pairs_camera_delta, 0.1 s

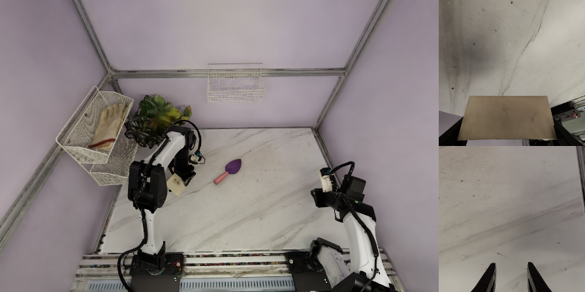R 415 198 813, -6 0 100, 100 -7 6, 32. L -176 148 865, -16 79 59, 74 49 -46, 78. Camera 888, 0 -63 -77

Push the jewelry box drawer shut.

R: position x=-2 y=+1 z=+0 rotation rx=-0.4 ry=-0.4 rz=+0.0 grip=+1 | L: position x=-25 y=-30 z=-21 rotation rx=+3.8 ry=+9.8 rz=+13.2 grip=-5
